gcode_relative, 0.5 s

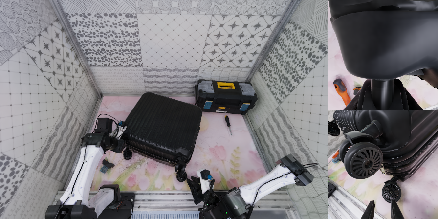R 66 -78 129, 73 55 -42, 46 -84 -30, 22. L 237 287 160, 37 -12 -92, -36 -93 -2, 45. Camera -106 62 887, 62 -1 -78, -1 -100 1

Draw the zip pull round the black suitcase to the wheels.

T1 G91 G1 X1.6 Y1.8 Z-12.2 A2.5 B-1.4 C0.4 S20.6
T2 G91 G1 X0.3 Y0.3 Z0.0 A0.0 B0.0 C0.0 S0.0
